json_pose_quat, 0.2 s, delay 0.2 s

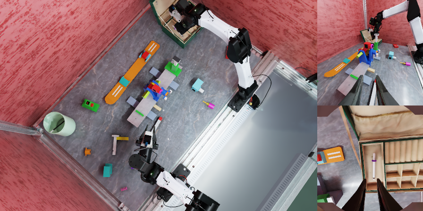R 494 -343 109, 31 -2 -95, -11 -99 -1, 21. L 256 179 189, 48 -87 -14, -88 -48 -1, 25. Camera 149 255 1323, 13 -16 -98, -77 -64 0
{"right": {"position": [0.494, -0.343, 0.109], "rotation": [0.003, 0.986, -0.055, 0.159], "gripper": 0.021}, "left": {"position": [0.256, 0.179, 0.189], "rotation": [0.330, 0.646, -0.387, 0.568], "gripper": 0.025}}

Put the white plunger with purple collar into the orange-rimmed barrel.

{"right": {"position": [0.495, -0.347, 0.106], "rotation": [0.006, 0.986, -0.059, 0.158], "gripper": 0.020}, "left": {"rotation": [0.329, 0.647, -0.388, 0.568]}}
